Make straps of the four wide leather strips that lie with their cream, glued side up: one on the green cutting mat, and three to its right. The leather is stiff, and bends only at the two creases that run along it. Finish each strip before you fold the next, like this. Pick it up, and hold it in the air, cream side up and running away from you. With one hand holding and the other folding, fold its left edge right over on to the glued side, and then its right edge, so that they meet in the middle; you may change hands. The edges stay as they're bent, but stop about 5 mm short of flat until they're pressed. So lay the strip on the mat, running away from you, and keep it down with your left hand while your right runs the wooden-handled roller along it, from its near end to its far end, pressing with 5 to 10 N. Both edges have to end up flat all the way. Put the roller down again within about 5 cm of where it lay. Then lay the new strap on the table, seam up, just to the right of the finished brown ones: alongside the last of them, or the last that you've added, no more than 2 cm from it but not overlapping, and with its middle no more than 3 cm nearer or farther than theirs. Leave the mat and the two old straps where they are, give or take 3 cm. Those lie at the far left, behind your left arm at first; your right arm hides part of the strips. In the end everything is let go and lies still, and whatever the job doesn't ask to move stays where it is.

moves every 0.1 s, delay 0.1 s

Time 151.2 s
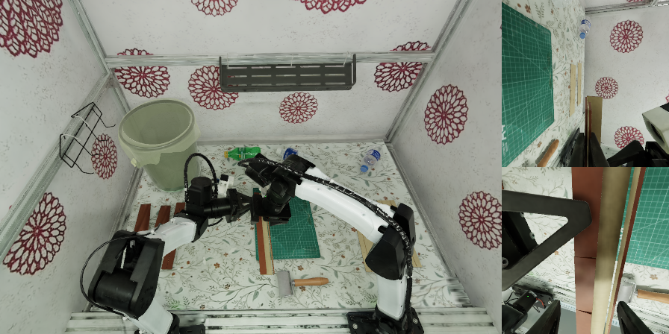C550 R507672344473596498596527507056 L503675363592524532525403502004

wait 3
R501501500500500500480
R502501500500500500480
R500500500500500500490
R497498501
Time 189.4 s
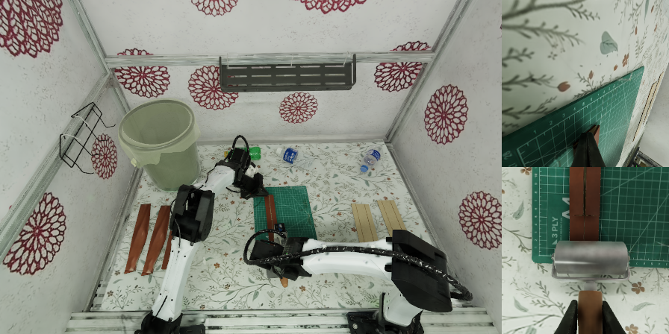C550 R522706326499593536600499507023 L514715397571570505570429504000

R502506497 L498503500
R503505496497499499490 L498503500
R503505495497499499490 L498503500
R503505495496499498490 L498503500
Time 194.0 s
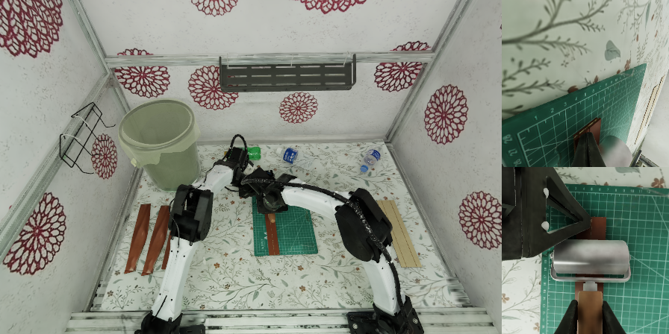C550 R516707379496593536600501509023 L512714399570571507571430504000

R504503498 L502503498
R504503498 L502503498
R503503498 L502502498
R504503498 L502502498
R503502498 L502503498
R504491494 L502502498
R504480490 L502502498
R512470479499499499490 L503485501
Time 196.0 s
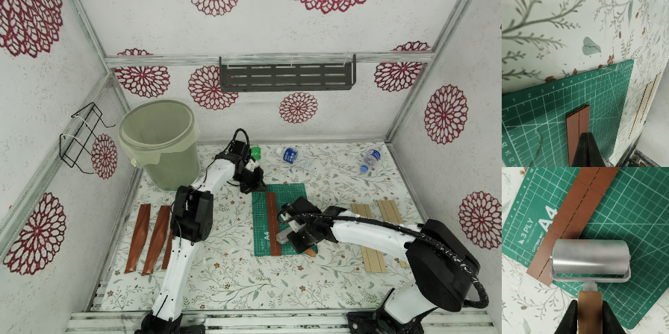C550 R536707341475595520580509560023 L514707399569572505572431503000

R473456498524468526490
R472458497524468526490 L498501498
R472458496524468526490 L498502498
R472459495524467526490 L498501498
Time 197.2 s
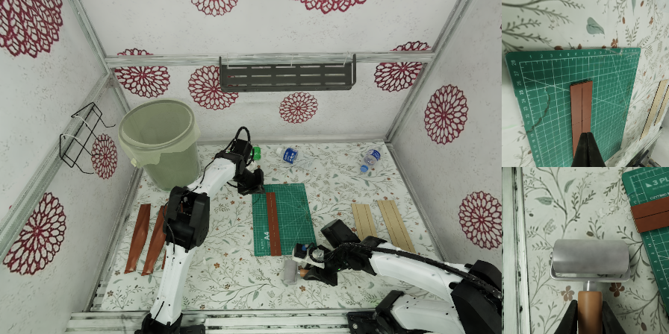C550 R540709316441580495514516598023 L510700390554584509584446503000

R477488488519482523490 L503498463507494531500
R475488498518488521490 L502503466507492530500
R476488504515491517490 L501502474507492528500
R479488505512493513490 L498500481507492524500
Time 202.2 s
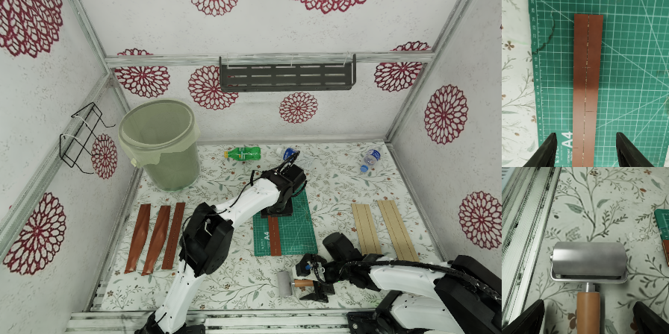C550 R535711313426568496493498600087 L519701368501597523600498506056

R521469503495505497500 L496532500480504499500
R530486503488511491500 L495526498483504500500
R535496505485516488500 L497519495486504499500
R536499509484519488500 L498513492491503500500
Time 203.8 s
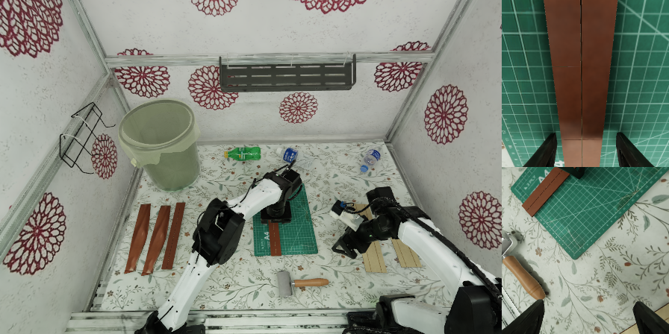C550 R570694341458589518568518571087 L519716366501600504600499503056

R538507521487527487500 L505504482497500500500
R538508521487527487500 L504504485496500500500
R539509521487527487500 L503504487496500499500
R539509520487527487500 L502504489496500499500
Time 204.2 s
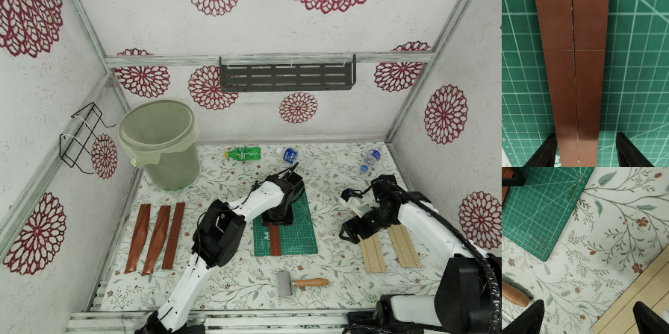C550 R580695349471594517585517550087 L520716364501600505600499503056

R539510521487527487500 L501504489496500499500
R538511519487526487500 L501504489496500499500
R535511516488524488500 L501504489496500499500
R530510510490520490500 L501504490496500500500
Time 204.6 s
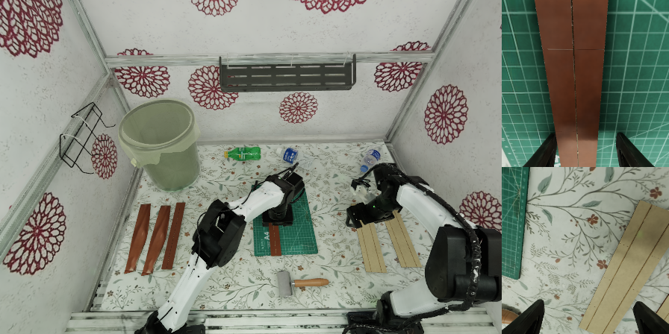C550 R592697359486598512597511524087 L520716364501600505600499503056

R525509506491518491500 L501504489496500500500
R522509504492515492500 L501504489496500500500
R519509503492513493500 L501504490496500500500
R517509502493511493500 L501504490496500500500
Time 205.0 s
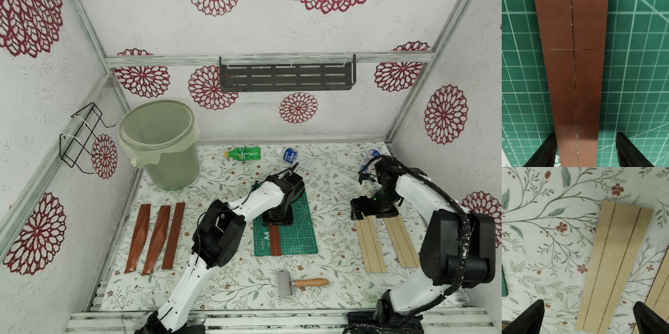C550 R596698362492599509599507511087 L520716364501600505600499503056

R516508501493510494500 L501504490496500500500
R515507500494509494500 L501504490496500500500
R514507500494508495500 L501504490496500500500
R514507499494508495500 L501504490496500500500
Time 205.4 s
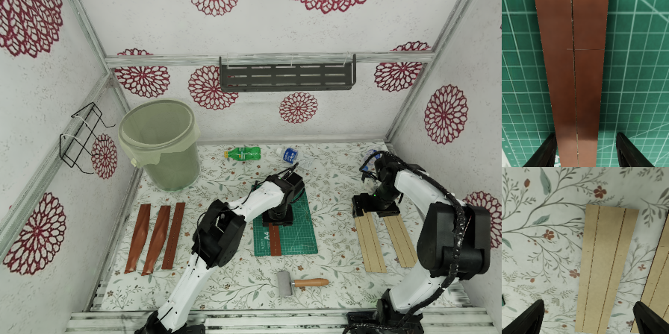C550 R599699364495600506600505503087 L520716364501600505600499503056

R513507499494507495500 L501504490496500500500
R511507497495506495500 L501504490496500500500
R509506496495504496500 L501504490496500500500
R508506495496503496500 L501504490496500500500
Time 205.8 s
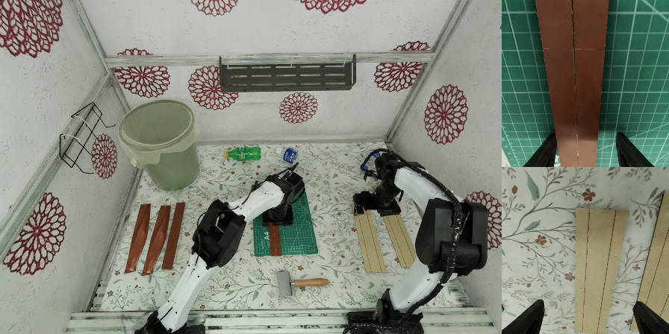C550 R601699366497600505600503499087 L520716364501600505600499503056

R507506495496503497500 L501504490496500500500
R507506495496503497500 L501504490496500500500
R507506495496502497500 L501504490496500500500
R506505496496502497500 L501504490496501500500
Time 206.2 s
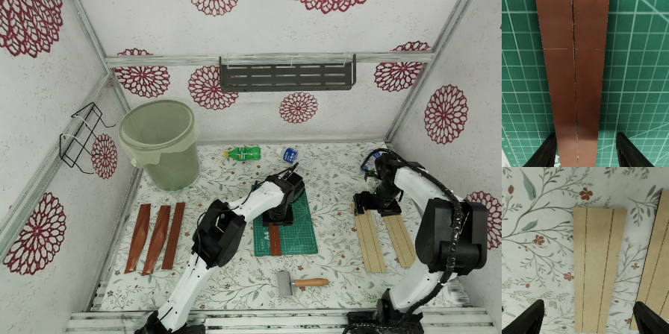C550 R601700365498600504600502497087 L520716364501600505600499504056

R505503497497501498500 L501504490496501500500
R502501499 L501504490496501500500
L501504490496501500500
L501504490496500500500
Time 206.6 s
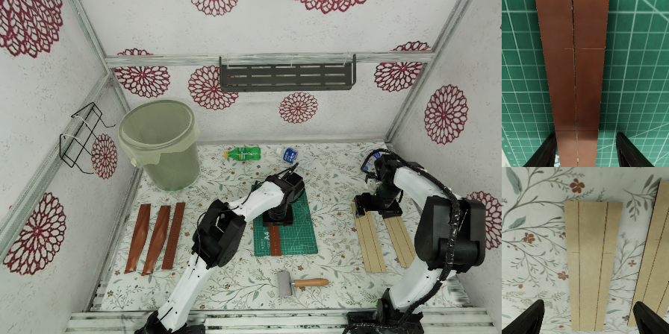C550 R603701364500600501600500496087 L520716364501600505600499503056

L501504490496500500500
L501504491496500499500
L501504488497500499500
L501504485497501499500
L501504483497501500500
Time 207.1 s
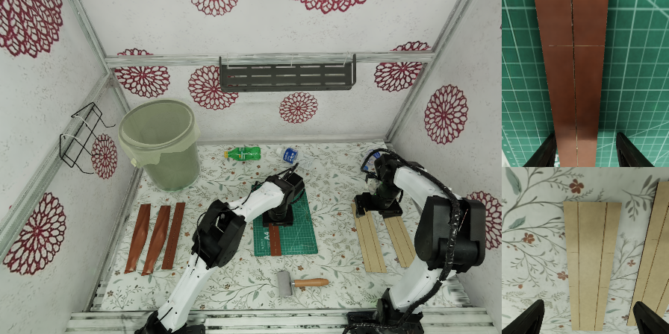C550 R603701364500600501600500496087 L520716363501600504600499503056

L501504484497500500500
L500504486
L499504486
L499504489
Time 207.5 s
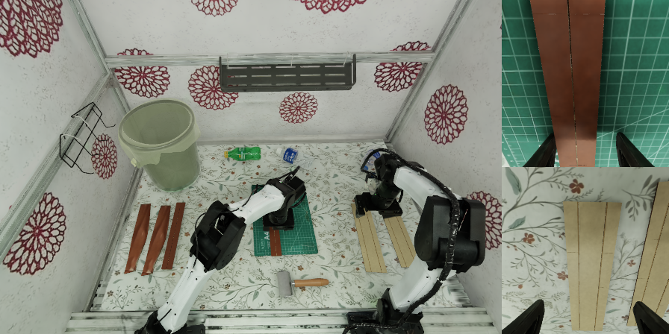C550 R603701364500600501600500496087 L521716359502600503600498503056

L499504489
L499504489
L498504489
L499504489
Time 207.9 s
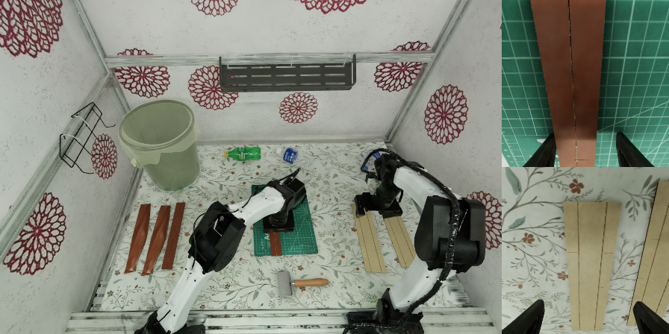C550 R603701364500600501600500496087 L521716357502600503600498503056

L498504490
L498504492
L498504493
L498504494
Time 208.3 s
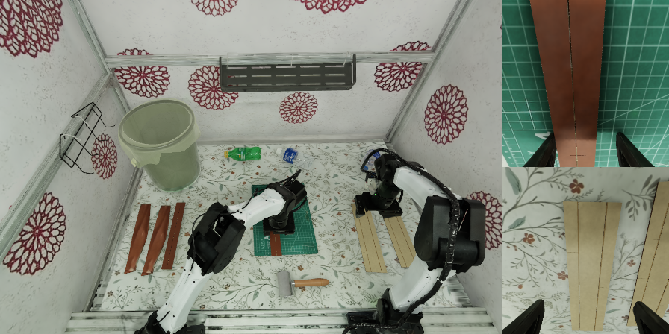C550 R603701364500600501600500496087 L521716356502600503600498503056

L498504495
L498504495
L498504495
L498504495
L498504495
L498491498
L498478502
L497472516504500501500
L499469534513500501500
L496477538515500502500
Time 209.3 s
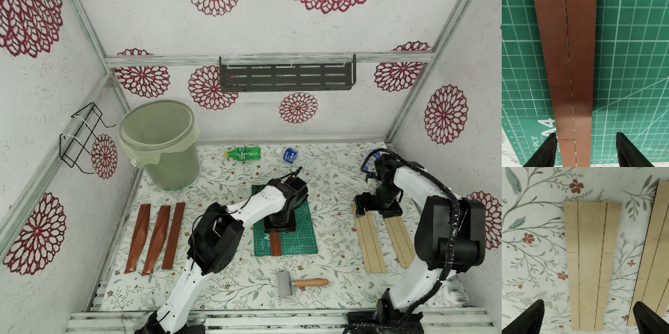C550 R603701364500600501600500496087 L522711356504600502600496503056

L492482545518500504500
L491485552520500504500
L491487553520500504500
L492489557522500503500
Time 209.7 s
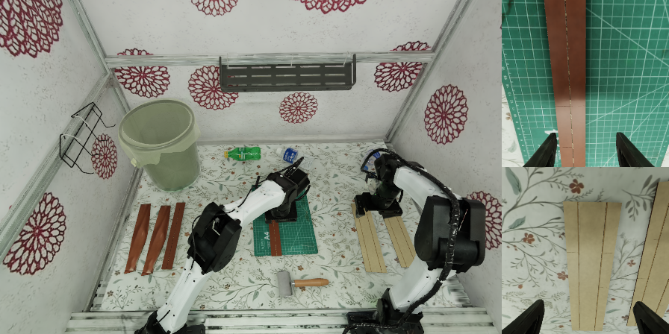C550 R603701364500600501600500496087 L523706365503599515600496503056

L493489560523500503500
L495488557523500503500
L496488561524499502500
L496488563525499502500
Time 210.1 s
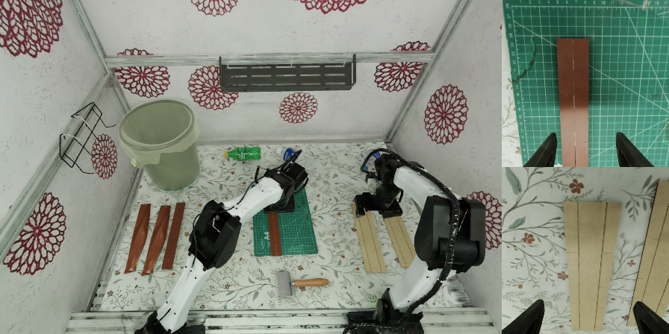C550 R603701364500600501600500496087 L521706377501595530600498503056

L496488560524499502500
L495490563525499502500
L495490564526499502500
L496489562525499502500
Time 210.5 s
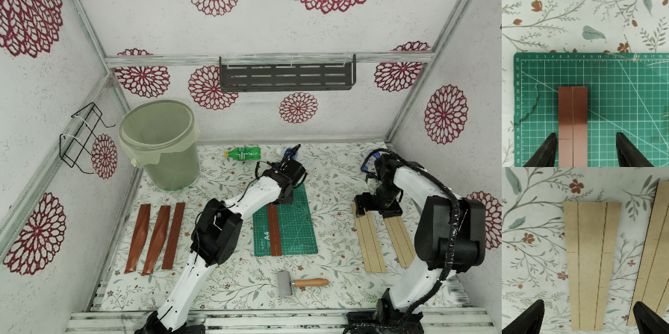C550 R603701364500600501600500496087 L521707390500589545600498503056

L496490563525499502500
L496491564525499502500
L496492560523498501500
L495498551518498501500
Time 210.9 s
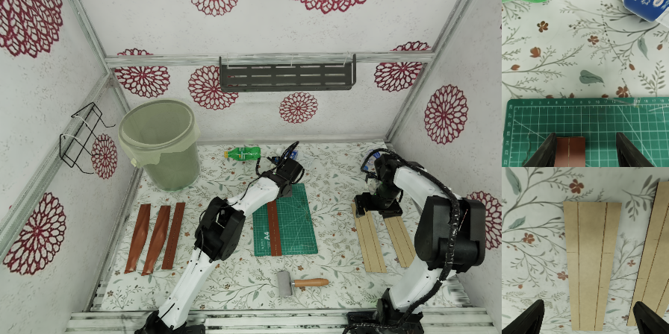C550 R603701364500600501600500496087 L522710403500581559600499502056

L495502543514498501500
L495502532511498501500
L495501524510498501500
L494501516508498501500
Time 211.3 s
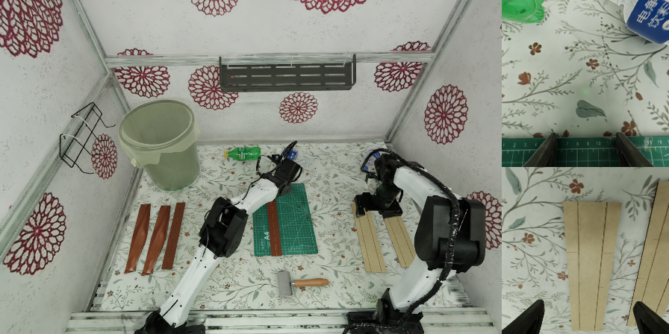C550 R603701364500600501600500496087 L522715411500576565600499502056

L493505512506498501500
L494505505505498501500
L495505498504499502500
L496505491
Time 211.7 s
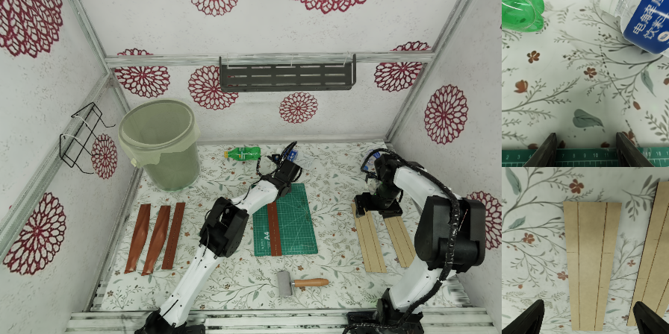C550 R603701364500600501600500496087 L523715414500572569600497503056

L496502486
L498503482498499502500
L500503481498499502500
L501503480
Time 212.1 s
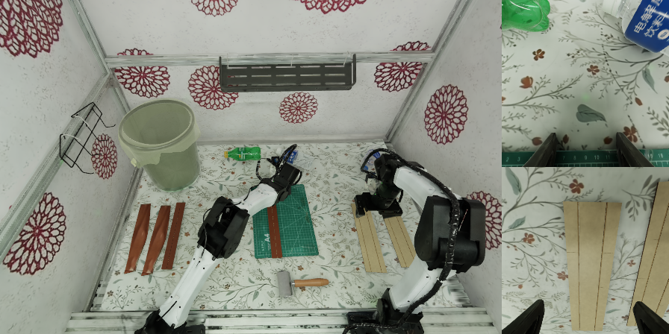C550 R603701364500600501600500496087 L522715411499570572600498503056

L502503479
L501495484
L501486489
L499471485493500500500
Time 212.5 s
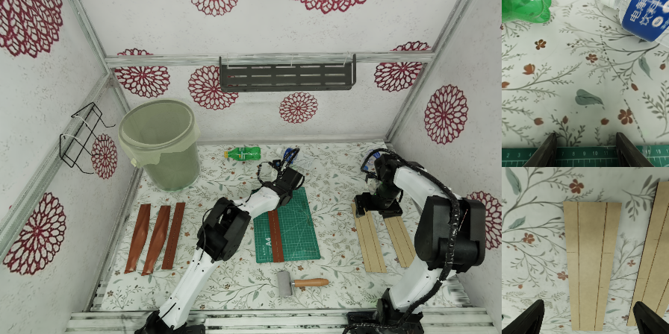C550 R603701364500600501600500496087 L523715407498570571600499504056

L498456478489500500500
L498454468486500499500
L498453462487500497500
L496455459487500497500
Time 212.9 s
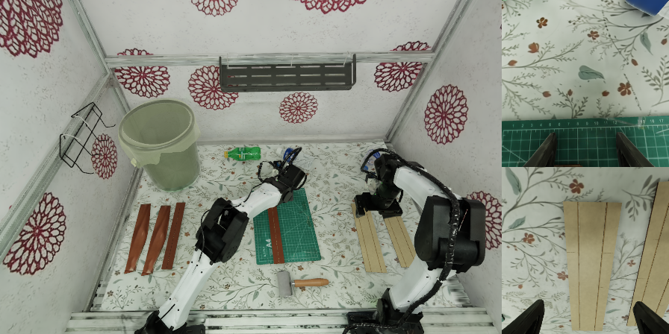C550 R603701364500600501600500496087 L522712399497580560600502503056

L496463472492499497500
L494473470491499498500
L492481465489499498500
L492481459487499498500
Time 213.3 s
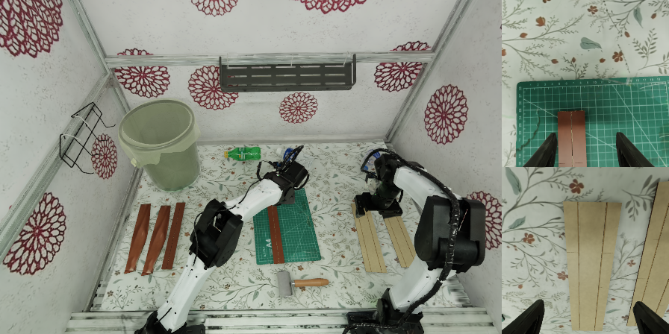C550 R603701364500600501600500496087 L522706387499588548600501502056

L495477470492499497500
L497476475494499497500
L497479478495499497500
L496481479495499498500
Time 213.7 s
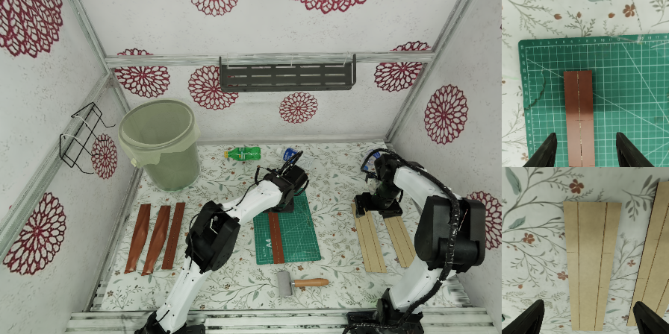C550 R603701364500600501600500496087 L520705376499594535600501502056

L497481482496499498500
L497480486498499498500
L497480490499499497500
L497481492
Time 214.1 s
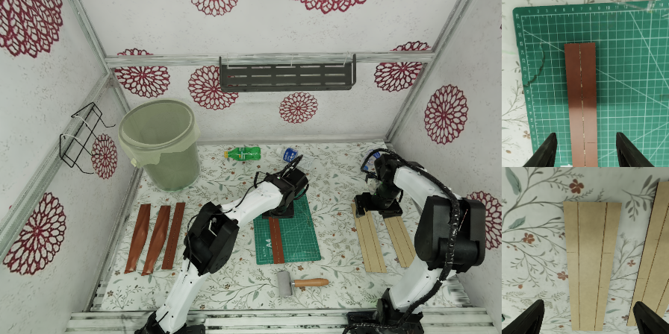C550 R603701364500600501600500496087 L519705369499596526600501502056

L498480494501499497500
L499480497502499498500
L500480499502499498500
L500480498502500498500
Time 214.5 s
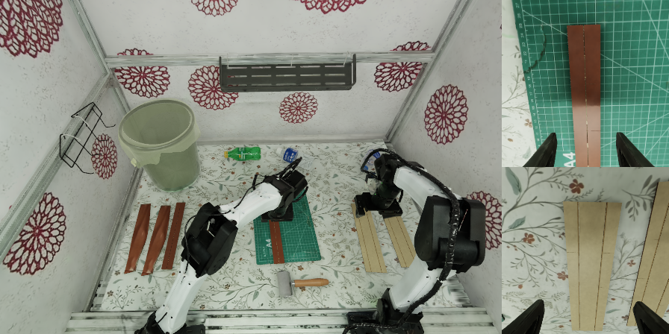C550 R603701364500600501600500496087 L519705366499597523600501503056

L500480499503500497500
L500480502504500497500
L500480504505499497500
L501480506505499498500
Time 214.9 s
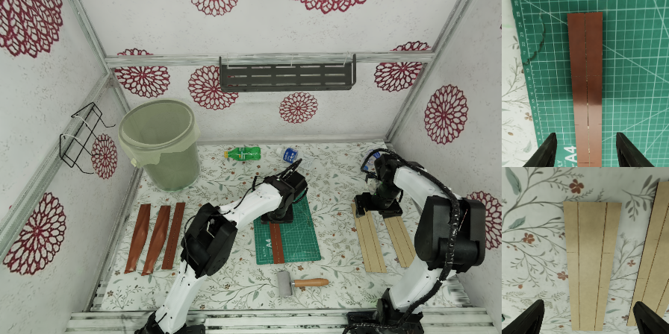C550 R603701364500600501600500496087 L518705364499598521600501502056

L500480506505499498500
L500481506505500498500
L501482507505500498500
L500486506504500499500
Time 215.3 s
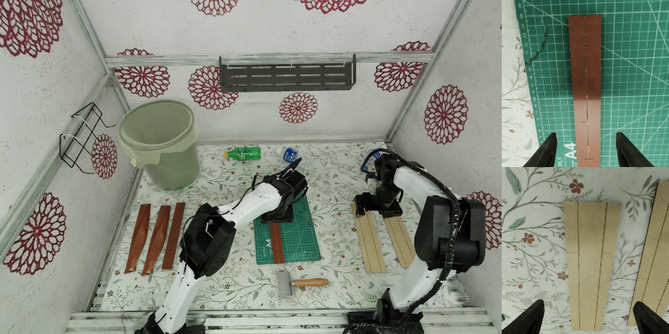C550 R603701364500600501600500496087 L519703364500598522600499503056

L499493505
L499498504
L499499503
L500500503
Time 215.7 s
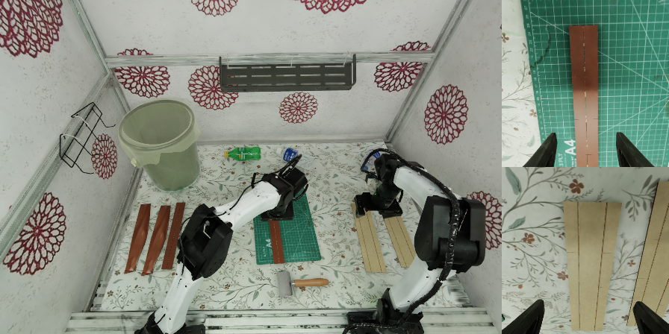C550 R603701364500600501600500496088 L519700365501597524600498503056

hold
hold
L499503500
L500503499
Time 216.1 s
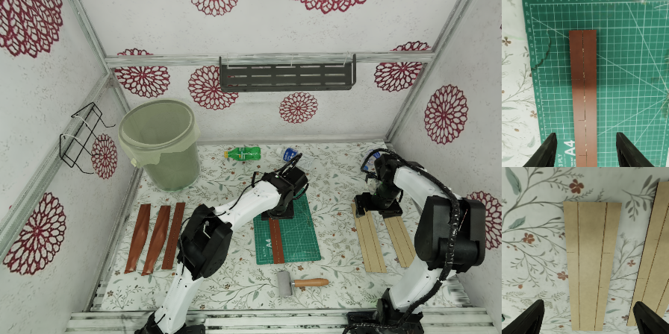C550 R603701364500600501600500496088 L519699365501597525600498503056

L500503499
L500503499
L500503500
L500503500
L500503500
L500503500
L500503500
L500503499
L500502500
L500502500
L500510494494499500500
L501518487489499499500
L501526485484498499500
L500527486483497498500
L500521490486497498500
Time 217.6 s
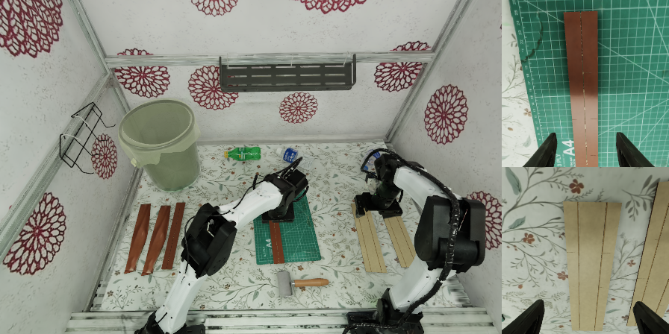C550 R603701364500600501600500496088 L520705363500599517600499502056

L498516492488497498500
L499513494490497498500
L500512495491497498500
L499511495492498498500
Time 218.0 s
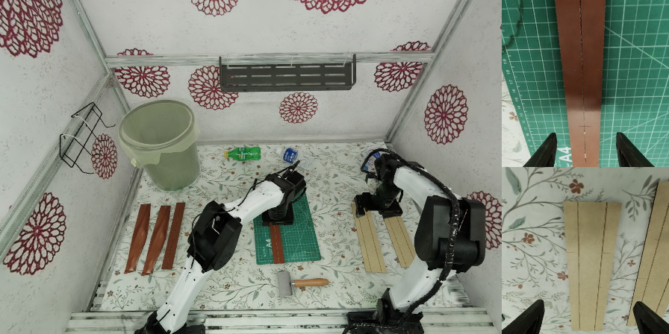C550 R603701364500600501600500496088 L520710362501600507600499504056

L498510495494498499500
L498509496496498499500
L498509497497498499500
L498510497497498499500
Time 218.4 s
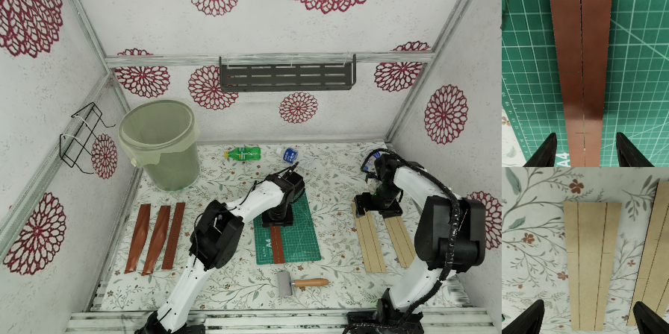C550 R603701364500600501600500496088 L520713362501600504600499504056

L498511497497498499500
L497511496497498499500
L497510496497498500500
L497509496497498500500
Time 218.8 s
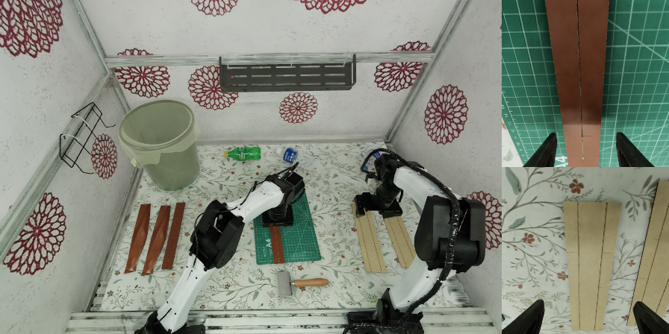C550 R603701364500600501600500496088 L520714362502600504600498504056

L497507497497498500500
L497506497497498500500
L497505497
L498504497
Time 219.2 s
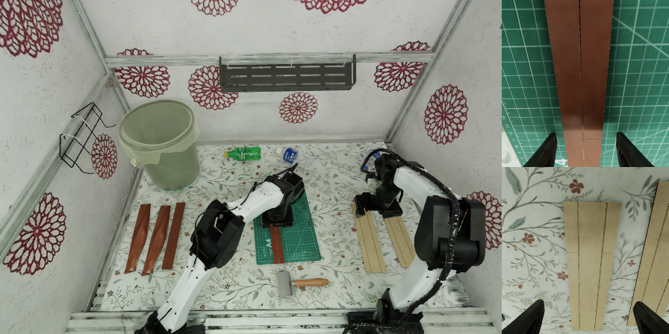C550 R603701364500600501600500496088 L520715361502600502600498505056

L499503498
L500502499
hold
hold
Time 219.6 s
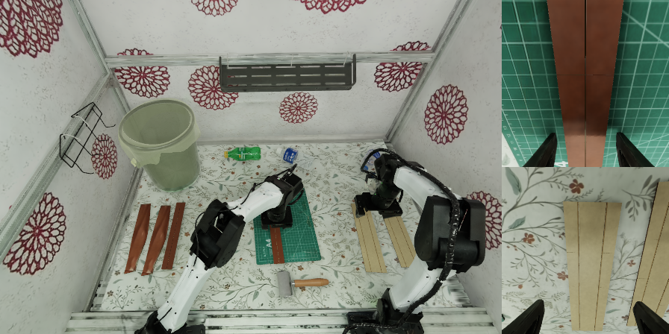C550 R603701364500600501600500496088 L519716361502600501600498506056

hold
hold
R501508494 L499499500500500500473
R501517489500501500500 L499499500500500500473
R501526486 L500499500500500500486
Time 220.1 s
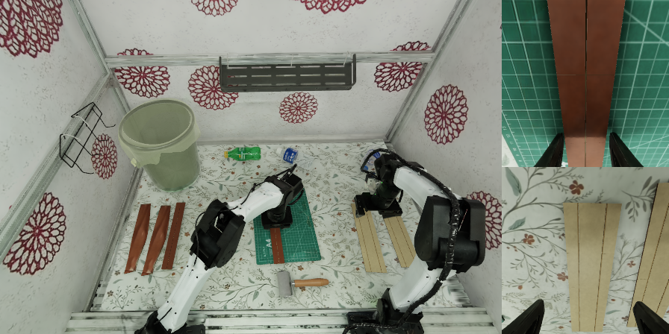C550 R603702364500600501600500496088 L519716361501600501600498506039

R501528488 L500499500500500500495
R502523497503502500500 L500499500500501500495
R502521502504502500500 L500499500500501500495
R502519503503501500500 L499489500500500500505
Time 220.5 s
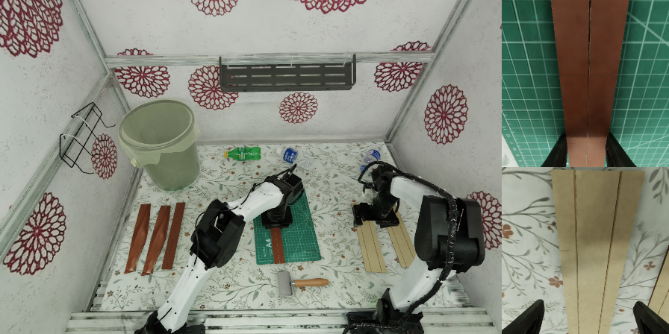C550 R602710360500600499600500496088 L519716361501600501600498506035

R502518502 L499479499
R502516500 L486472499
R502514498 L475467499501501499500
R502512497 L471466499502502498500
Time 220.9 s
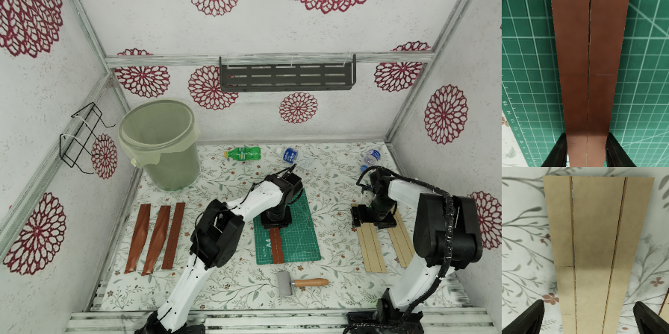C550 R603715361500600501600500496088 L517714360500600499600500507035

R502510496 L466466499503503498500
R502508496 L465470500504504497500
R501507495 L467477499504504497500
R501506495 L465481501505504497500
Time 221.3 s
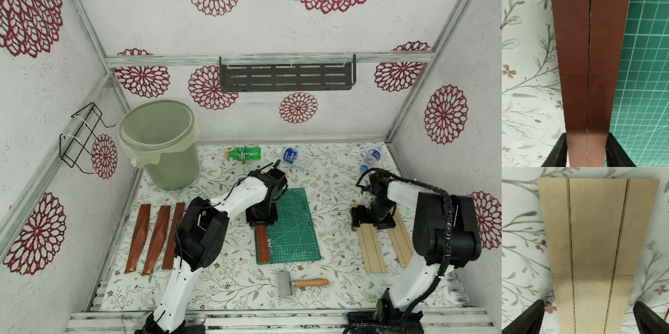C550 R603716362500600502600500496088 L504709359499600497600502508035

R501505494 L466482503506505497500
R501505494 L468482504506505497500
R501505494 L467483505506505497500
R501504495 L465484505506505497500
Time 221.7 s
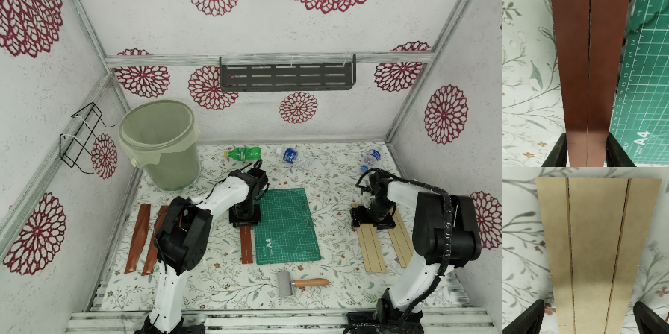C550 R603717362500600502600500495088 L491707357499600496600502508035

R501503496 L466486504506505497500
R500503496 L465487504506506497500
R500503496 L465488504507506498500
R500503496 L467488504506506498500
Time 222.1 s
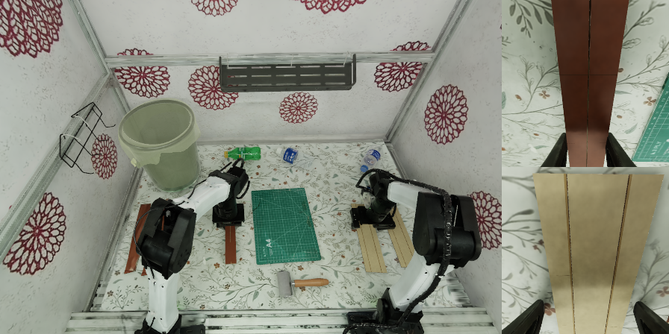C550 R603717362500600502600500495088 L478707357499600496600501507036

R500503496 L465489504506506498500
R500503496 L463490505507506498500
R500503496 L465491503506506499500
R500503496 L464492504506506499500
